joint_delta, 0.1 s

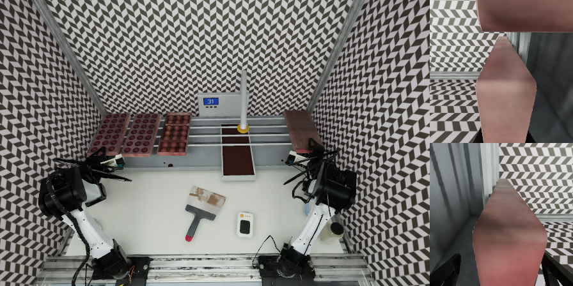R joints -31 119 46 74 -29 -90, 470 -489 135, 100 -3 -1, 1 0 100, 85. L joints 29 116 42 74 26 90, 459 478 142, 100 5 -2, -2 -1 -100, 24. Camera -112 -53 879, 64 1 -77, -1 -100 -1

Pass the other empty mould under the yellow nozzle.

R500500500500500500501 L500427512445500486476
